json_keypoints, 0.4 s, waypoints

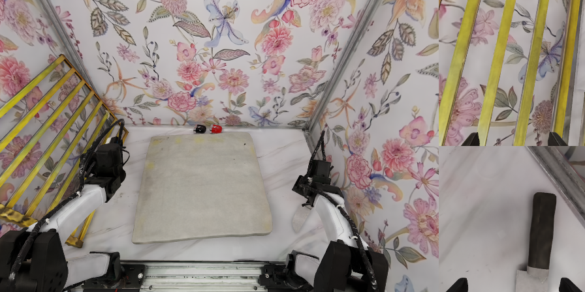R 279 -406 115, 49 -29 -82, -55 -84 -3, 69. L 336 427 225, 55 79 -27, 19 -44 -88, 57. Camera -126 -41 842, 66 -1 -75, 0 -100 1
{"right": {"points": [220.4, -370.6, 213.6, 303.5, -368.4, 116.3, 254.6, -442.8, 113.6]}, "left": {"points": [270.3, 332.0, 258.4, 343.7, 409.7, 191.8, 329.2, 443.3, 259.2]}}

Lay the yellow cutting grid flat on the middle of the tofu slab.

{"right": {"points": [208.4, -383.0, 226.2, 271.3, -378.8, 115.3, 216.3, -445.2, 115.1]}, "left": {"points": [276.8, 344.9, 274.2, 324.0, 440.4, 207.6, 323.3, 461.5, 278.9]}}
